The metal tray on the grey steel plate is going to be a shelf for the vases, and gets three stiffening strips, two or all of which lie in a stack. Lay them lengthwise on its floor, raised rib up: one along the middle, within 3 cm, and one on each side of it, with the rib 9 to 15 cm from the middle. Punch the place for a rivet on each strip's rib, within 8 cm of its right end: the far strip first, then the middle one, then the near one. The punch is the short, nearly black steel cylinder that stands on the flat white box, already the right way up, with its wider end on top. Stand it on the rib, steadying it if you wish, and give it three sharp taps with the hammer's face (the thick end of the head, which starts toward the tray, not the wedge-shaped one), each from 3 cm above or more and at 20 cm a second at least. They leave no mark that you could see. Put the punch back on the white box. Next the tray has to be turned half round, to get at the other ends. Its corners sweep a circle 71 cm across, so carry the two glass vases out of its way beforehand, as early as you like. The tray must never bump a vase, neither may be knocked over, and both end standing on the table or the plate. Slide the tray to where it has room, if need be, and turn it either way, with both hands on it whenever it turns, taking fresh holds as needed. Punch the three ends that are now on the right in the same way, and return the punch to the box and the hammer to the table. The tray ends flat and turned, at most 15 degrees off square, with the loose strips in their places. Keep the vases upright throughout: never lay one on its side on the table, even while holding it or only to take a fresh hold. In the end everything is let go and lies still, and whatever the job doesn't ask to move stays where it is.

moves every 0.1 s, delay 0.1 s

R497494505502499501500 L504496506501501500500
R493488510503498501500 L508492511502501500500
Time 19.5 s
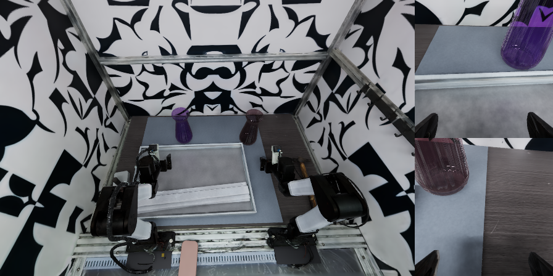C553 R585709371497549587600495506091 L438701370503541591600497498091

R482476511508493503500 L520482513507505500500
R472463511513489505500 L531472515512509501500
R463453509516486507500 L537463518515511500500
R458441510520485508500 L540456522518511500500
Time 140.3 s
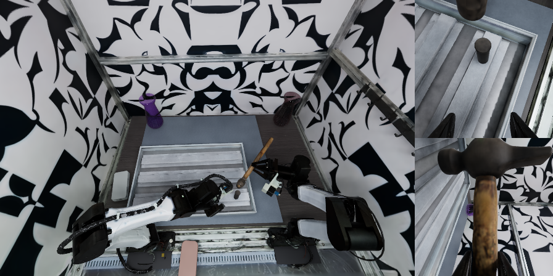C553 R548675339403505523495400501025 L514695309556578529544501410056

R498509493497498500490
R499508495497498500490
R499507497
R500504499
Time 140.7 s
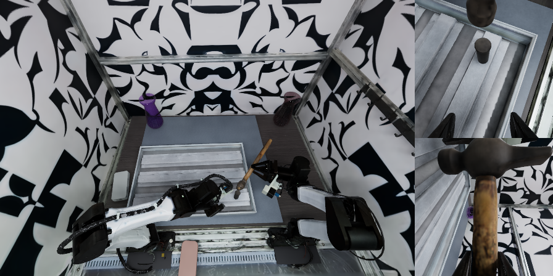C553 R548676338402505521495400503025 L514695309556578529544501410056

hold
hold
hold
R500537500
R500574500
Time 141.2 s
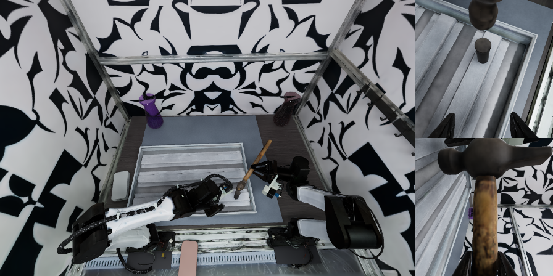C553 R548677337402505521495400503025 L514695309556578529544501410056

R500528499
R500455499506501500490
R500421502521501499473
R500448503513501500475
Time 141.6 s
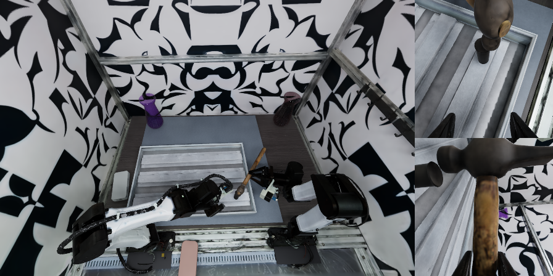C553 R548690337402507520496401515026 L514695309556578529544501410056

R500502504492501500475
R501523505482502500475
R501511503489503500490
R501502503495503500490
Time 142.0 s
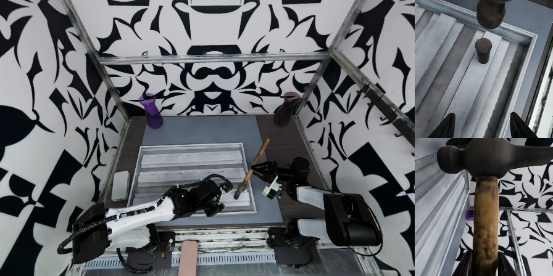C553 R547676336402504519496400500026 L514695309556578529544501410056

R501500504497503500490
R501499503
R500498502
R500498501
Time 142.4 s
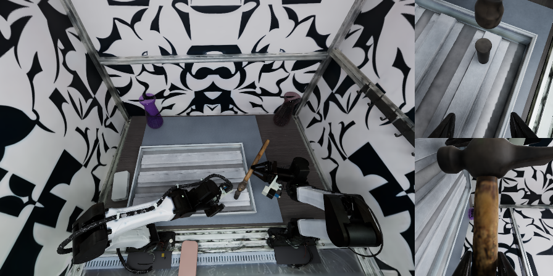C553 R548677337402505521496400504026 L514695309556578529544501410056

hold
hold
hold
R500537500
R500574500
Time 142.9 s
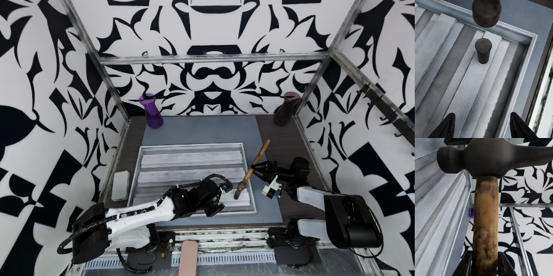C553 R548677337403505522496400503026 L514695309556578529544501410056

R500530499
R500458496506500500490
R499422498522499499474
R499449498514498499475
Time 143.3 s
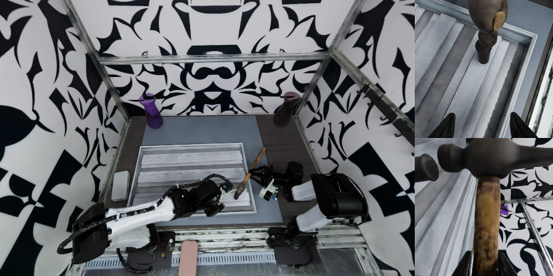C553 R548682337403505523496400506026 L514695309556578529544501410056

R499503500494498499475
R500526501483499499490
R501515500491499500490
R500506499
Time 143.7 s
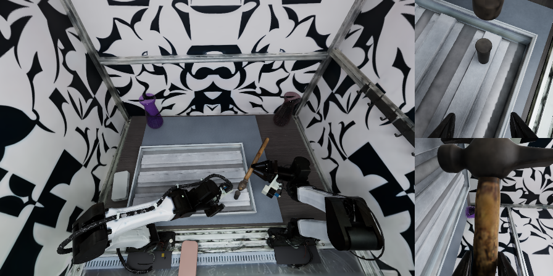C553 R548675338403505522496400501026 L514695309556578529544501410056

R500504499
R500502499
hold
hold
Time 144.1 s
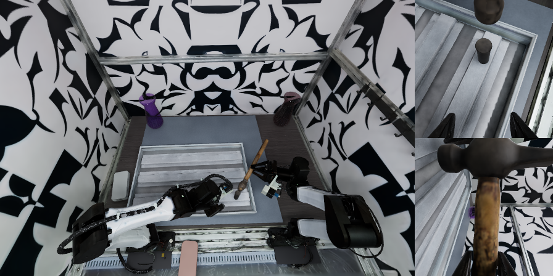C553 R548677338403505522496400505026 L514695309556578529544501410056

R500498499
R500499498
R500499499
R500500499
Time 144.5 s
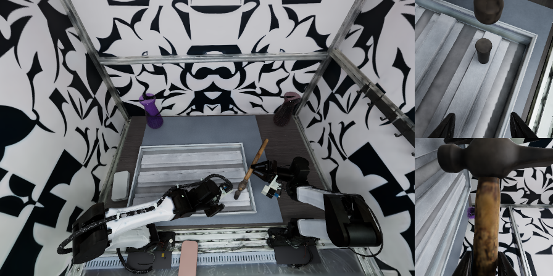C553 R547677337402505521496400503026 L514695309556578529544501410056

hold
hold
hold
R502501501499502499490
R504501501498503498490
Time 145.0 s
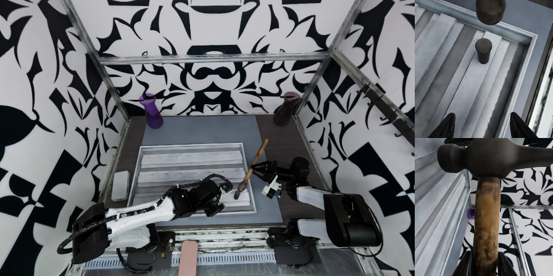C553 R547677337402505521496400502026 L514695309556578529544501410056

R507503502496507497490
R511502503496511495490
R517504506493516494490
R522508508489520493490
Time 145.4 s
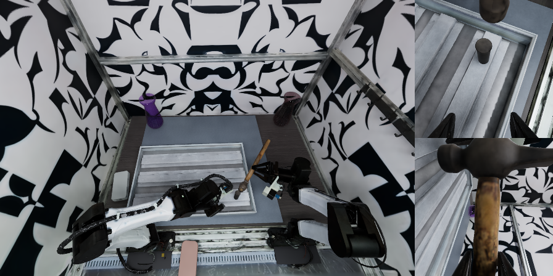C553 R549676337403507525493400503026 L514695309556578529544501410056

R529511510484526493490
R533513511480529494490
R539513512475533496490
R543513512471535498490
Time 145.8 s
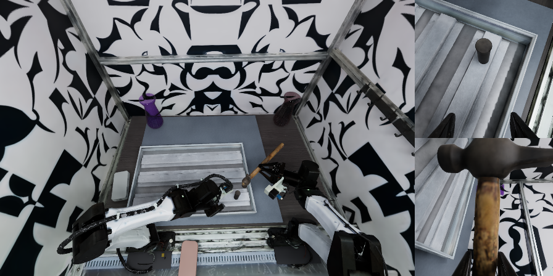C553 R558677339413516547490402515026 L514695309556578529544501410056

R546512512468536501490
R548507512467536502490
R549505510467536504490
R550506507467536506490
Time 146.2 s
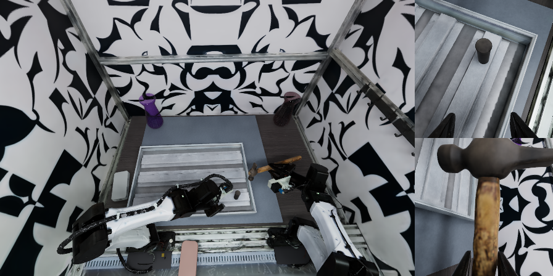C553 R572681342434533567500410544026 L514695309556578529544501410056

R549509504467535507490
R549510502466534508490
R549512501467534509490
R550513500468534509490
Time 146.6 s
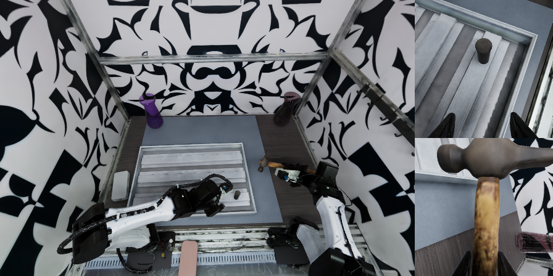C553 R587684344457553573524429566026 L514695309556578529544501410056

R550516498469535510490
R549516497470535510490
R549517497471536510490
R549518497472537510490
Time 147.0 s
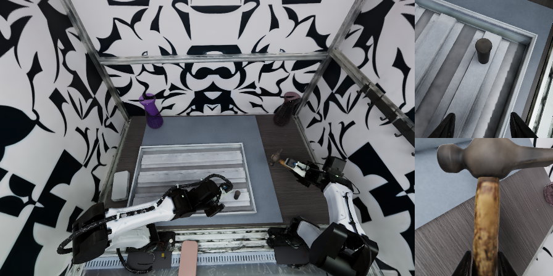C553 R603691345474573564554456572026 L514695309556578529544501410056

R547519497474538510490
R546519497475540511490
R543519497478541512490
R540518497480543513490
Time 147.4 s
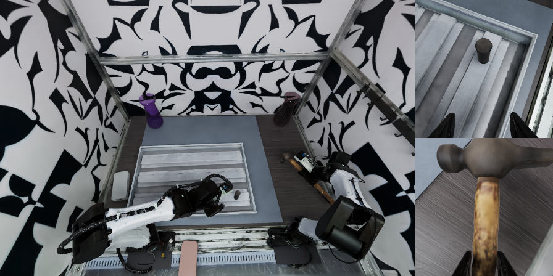C553 R617699346486586549581481556026 L514695309556578529544501410056

R533517497483543515490
R528515498486543517490
R519510498491539517490
R513506499494534516490
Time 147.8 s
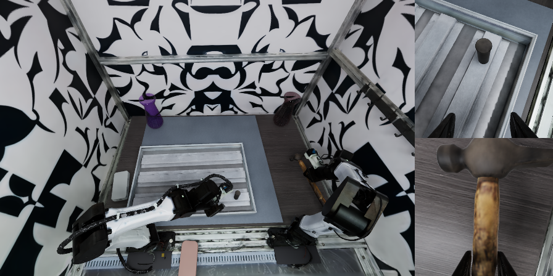C553 R626706346490592539597499526026 L514695309556578529544501410056

R507506499497524511490
R503509500498516507490
R500513500499509505490
R498518497498505504490
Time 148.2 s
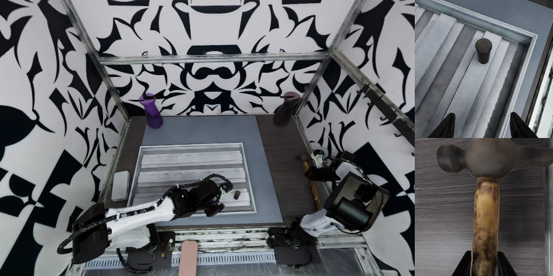C553 R630710346491592538599510498026 L514695309556578529544501410056

R496520494497503504490
R495518494498502503490
R496510496499502503490
R497504497499502502490
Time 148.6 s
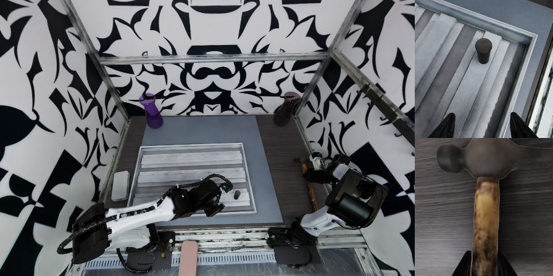C553 R630716346491592538599511496026 L514695309556578529544501410056

R497501497499502503490
R497501496498501503490
R496501496498501503490
R496501496498501503490
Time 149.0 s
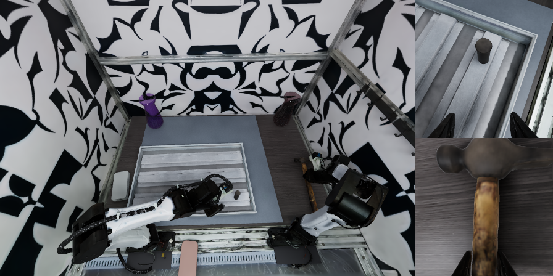C553 R630717346491592539599511495026 L514695309556578529544501410056

R496501496498501503490
R496500496498501503490
R496500496
R497500497
R498499498
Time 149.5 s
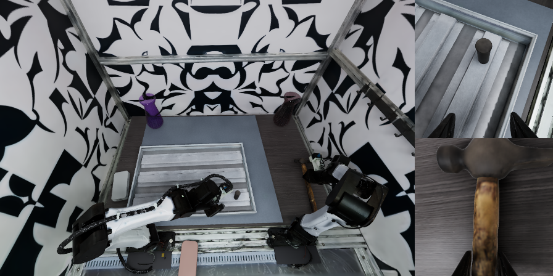C553 R630717345490592537599513494026 L514695309556578529544501410056

hold
R500498501
R500498502
R501498502
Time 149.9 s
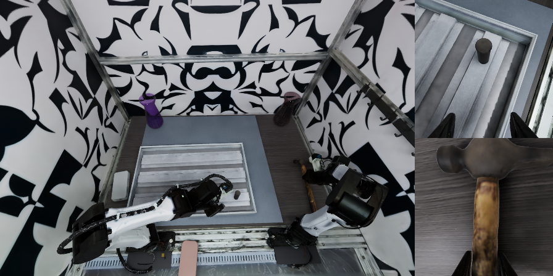C553 R629717345489593536599514494026 L514695309556578529544501410056

R501498502
R501498502
R501498502
R501499502
R501499501
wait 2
R500500501500500499523 L506501502500500501500
R500500501500500499523 L511502505499500503500
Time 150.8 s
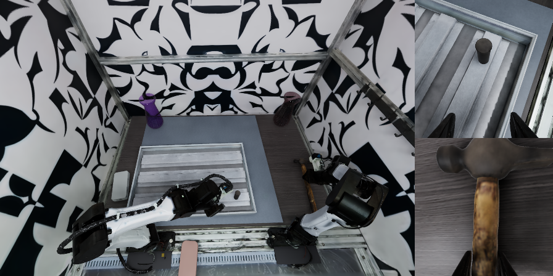C553 R629717345489592537599514494027 L514695309556578529544501410056

R500491500500500499520 L526501511497500507500
R499486496 L539498516495500509500
R497466493498504499512 L544503520495500510500
R496448491499507498512 L540512520495500510500
